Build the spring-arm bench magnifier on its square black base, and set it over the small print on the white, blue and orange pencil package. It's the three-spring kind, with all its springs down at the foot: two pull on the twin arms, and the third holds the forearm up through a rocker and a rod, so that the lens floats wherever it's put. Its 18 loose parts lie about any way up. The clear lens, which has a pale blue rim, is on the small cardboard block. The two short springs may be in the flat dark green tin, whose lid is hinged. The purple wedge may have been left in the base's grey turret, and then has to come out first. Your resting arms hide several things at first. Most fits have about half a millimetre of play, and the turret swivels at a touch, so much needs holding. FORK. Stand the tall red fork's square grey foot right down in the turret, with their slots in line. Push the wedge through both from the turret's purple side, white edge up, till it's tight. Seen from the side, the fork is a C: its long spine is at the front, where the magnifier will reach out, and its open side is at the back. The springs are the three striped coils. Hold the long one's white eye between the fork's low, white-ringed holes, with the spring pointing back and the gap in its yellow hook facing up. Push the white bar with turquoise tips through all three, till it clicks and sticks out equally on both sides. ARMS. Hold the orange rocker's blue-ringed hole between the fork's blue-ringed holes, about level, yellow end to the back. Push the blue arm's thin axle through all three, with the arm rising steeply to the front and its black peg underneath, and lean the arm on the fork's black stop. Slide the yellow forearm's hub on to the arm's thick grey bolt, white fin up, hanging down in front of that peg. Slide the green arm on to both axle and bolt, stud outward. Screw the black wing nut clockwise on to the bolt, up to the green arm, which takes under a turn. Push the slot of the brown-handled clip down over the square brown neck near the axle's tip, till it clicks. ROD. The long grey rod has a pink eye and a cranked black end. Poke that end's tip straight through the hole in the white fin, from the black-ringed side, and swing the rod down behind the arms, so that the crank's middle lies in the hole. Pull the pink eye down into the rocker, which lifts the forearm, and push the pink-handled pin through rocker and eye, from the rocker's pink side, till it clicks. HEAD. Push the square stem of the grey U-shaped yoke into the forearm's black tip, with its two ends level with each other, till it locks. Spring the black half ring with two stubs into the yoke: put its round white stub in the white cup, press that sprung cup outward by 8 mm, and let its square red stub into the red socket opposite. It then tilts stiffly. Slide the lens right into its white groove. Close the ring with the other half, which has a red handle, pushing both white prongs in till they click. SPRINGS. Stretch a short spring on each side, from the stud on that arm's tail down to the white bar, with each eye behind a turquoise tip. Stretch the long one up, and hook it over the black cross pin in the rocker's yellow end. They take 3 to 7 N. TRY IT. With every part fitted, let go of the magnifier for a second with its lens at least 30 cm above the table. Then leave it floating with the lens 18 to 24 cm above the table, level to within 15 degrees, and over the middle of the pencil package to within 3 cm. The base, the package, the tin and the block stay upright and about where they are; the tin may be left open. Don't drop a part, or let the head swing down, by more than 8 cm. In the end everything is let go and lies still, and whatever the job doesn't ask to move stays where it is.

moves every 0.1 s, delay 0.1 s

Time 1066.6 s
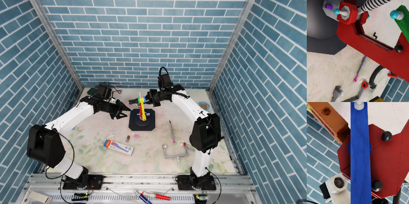C550 R486658384422560518524555420013 L465672372568569523555430546041

L490531484475483513500
L489530482475483514500
L488530481475483515500
L487529479476482516500
L486529477476482517500
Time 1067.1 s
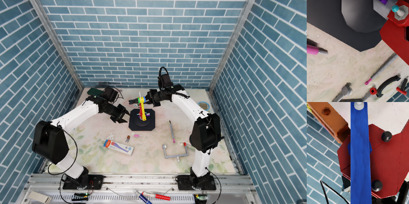C550 R486658384422560518524555420013 L465679366557581513552452571041

L485527477477483518500
L484524478479484518500
L485520483484488515500
L484518483486489514500
L485516484487490514500
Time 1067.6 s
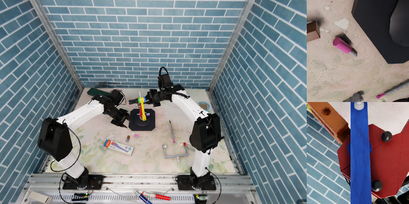C550 R486658384422560518524555420013 L464685360544590503546475586041

L486515486489492512500
L487514486489492512500
L486514485489492512500
L485514485489492513500
L486513487491494511500
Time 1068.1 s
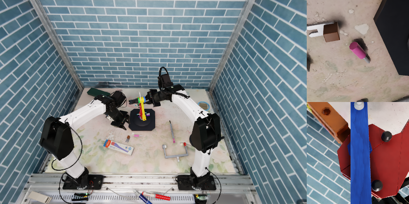C550 R486658384422560518524555420013 L463687357537593498540486591041

L487513487491495511500
L489513487491495511500
L490512487492496510500
L489510489493497509500
L488509491494497508500
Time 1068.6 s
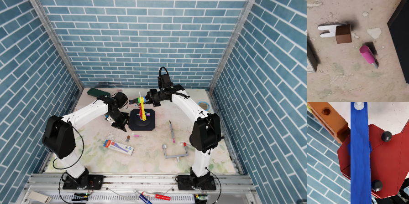C550 R486658384422560518524555420013 L463689355532594495537492592041

L488508492495498508500
L488509492495498507500
L488509492495498507500
L490508493495499506500
L492506494496499505500
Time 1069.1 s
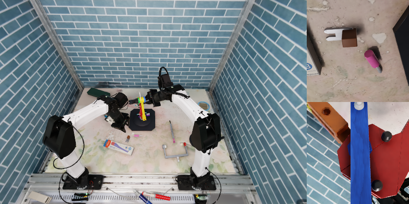C550 R486658384422560518524555420013 L461690355529595493536495593041

L495503496498500503500
L498501499
hold
hold
hold
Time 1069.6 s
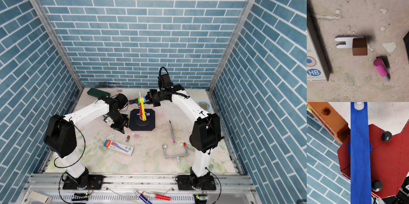C550 R486658384422560518524555420013 L459691353525596491536499593041

L500504502501499502500
L499508504503498505500
L500512503503498507500
L502515502502498507500
L502516502502498507500
L500516502502498506500
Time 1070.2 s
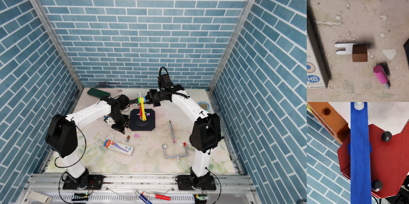C550 R486658384422560518524555420013 L460693354519598493535500594041

L500515502502498506500
L499515502502498506500
L500515501502499506500
L500515501502499506500
L500515501503499507500
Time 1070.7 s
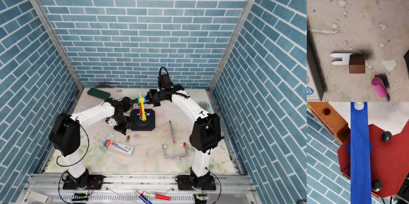C550 R486658384422560518524556420013 L460697354512599495533500594041

L501515501503499507500
L502515499503499507500
L500514500503499506500
L498514501503498506500
L498514502503498506500
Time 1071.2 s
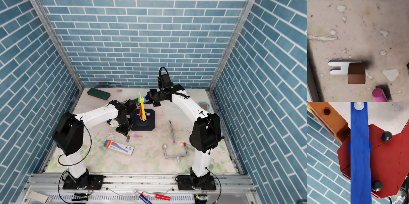C550 R486658384422560518524556420013 L461700354506600498533500594041

L501515502503499505500
L504516502503500503500
L503518502503500502500
L501520502
L500520502
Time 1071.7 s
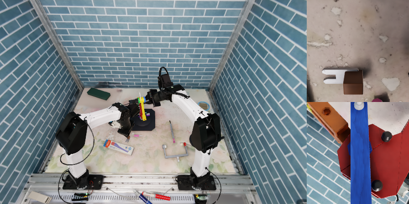C550 R486658384422560518524556420013 L462705354502600501532499595041

L500519502
L500516502
L499514501
L498513499500500501500
L497514498
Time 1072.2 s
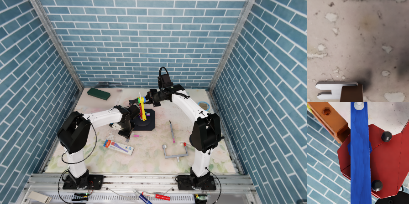C550 R486658384422560518524556420013 L462710354502600501532498595041

L497514497499500502500
L497512497
L498509498
L498506499
L498506498
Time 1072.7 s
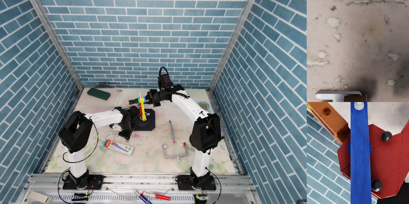C550 R486658384422560518524556420013 L462712354501600501532499595041

L498506498
L498505498
L498504499
L499503500
hold
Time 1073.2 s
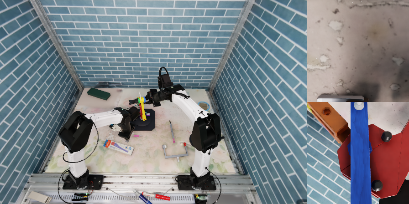C550 R486658384422560518524556420013 L461713353500600501532499595041

hold
hold
hold
hold
L500499499499501500467
L500499499499501500467
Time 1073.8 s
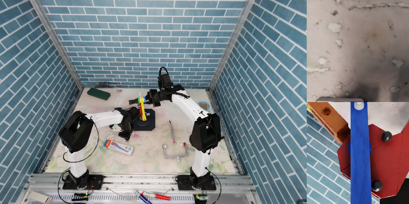C550 R486658384422560518524556420013 L461714354500600501532499595034

L500499499499501500482
L500499499500500500492
L500499500500500500492
L500499500500500500492
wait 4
L500490500
L500480500
L500465500
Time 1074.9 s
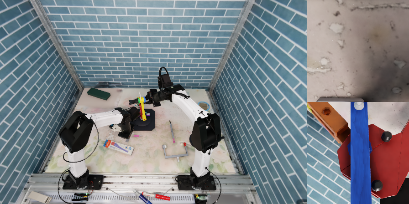C550 R486658384422560518524556420013 L461713353499600500532500595017

L502453502
L503459503502501496490
L504471504503501493490
L503485503502501493490
L504491504502501492490
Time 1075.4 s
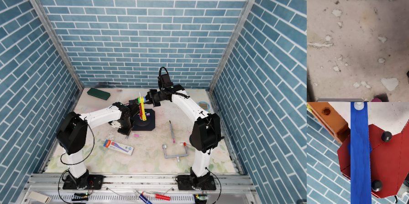C550 R486658384422560518524556420013 L462703354501600501533499595017

L505492505502501492490
L505492508503500491490
L505491509504500490490
L505491510505500490490
L506490510505500489490
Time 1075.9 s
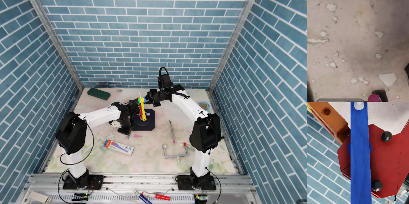C550 R486658384422560518524556420013 L463703355505600500533498594017

L507490511506501489490
L508490512506501488490
L509489513506501488490
L510488514507501487490
L511487515508502486490
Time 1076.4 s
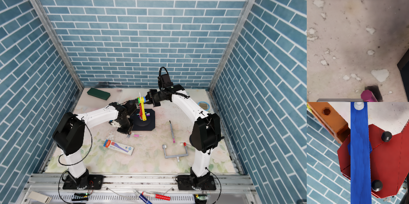C550 R486658384422560518524556420013 L464703356513599502534494594017

L510486515508502485490
L510485517509502485490
L511484518509502484490
L512483518510503484490
L512481520511504483490
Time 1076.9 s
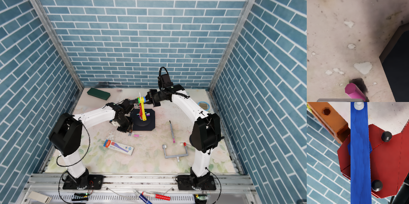C550 R486658384422560518524556420013 L465702359524597506534486593017

L512479521512504482490
L513476523514505480490
L514474524515505479490
L515469526518507477490
L515465528520508476490
